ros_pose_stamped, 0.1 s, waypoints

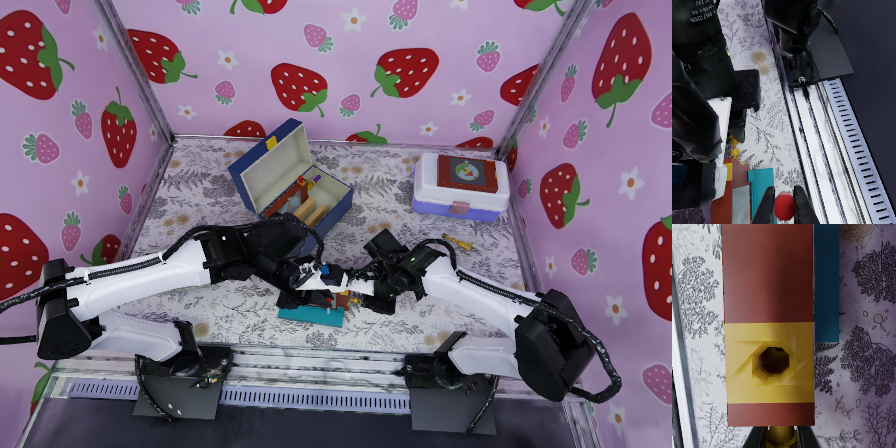R 144 -109 81, 4 39 -92, 99 -12 -1, 18. L 86 -19 215, -15 -72 -68, -98 21 0, 11. Camera -194 -42 911, 56 1 -83, 4 -100 1
right_pose: {position: {x: 0.1436, y: -0.1085, z: 0.0809}, orientation: {x: -0.732, y: -0.651, z: -0.148, w: 0.137}}
right_gripper: {position: 0.0178}
left_pose: {position: {x: 0.0862, y: -0.0190, z: 0.2153}, orientation: {x: 0.575, y: -0.714, z: 0.252, w: 0.311}}
left_gripper: {position: 0.0111}

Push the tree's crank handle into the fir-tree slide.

right_pose: {position: {x: 0.1458, y: -0.1042, z: 0.0808}, orientation: {x: -0.733, y: -0.649, z: -0.153, w: 0.135}}
right_gripper: {position: 0.0000}
left_pose: {position: {x: 0.0859, y: -0.0187, z: 0.2151}, orientation: {x: 0.579, y: -0.710, z: 0.255, w: 0.308}}
left_gripper: {position: 0.0000}
